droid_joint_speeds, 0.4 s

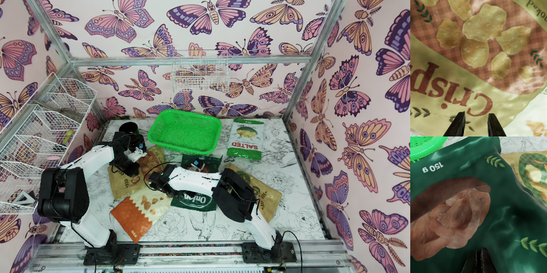R joints 64 124 98 -78 43 108, 264 -23 102, 52 -44 -73, -62 -78 3, 7. L joints -2 99 66 -49 4 31, 331 276 70, 14 -10 -99, -55 -84 1, 22. Camera -124 -62 888, 63 0 -77, -1 -100 -1

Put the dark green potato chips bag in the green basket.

[0.00, -0.02, 0.03, -0.01, 0.04, -0.06, 0.95, -0.01, 0.01, -0.05, 0.06, 0.00, -0.01, 0.76]
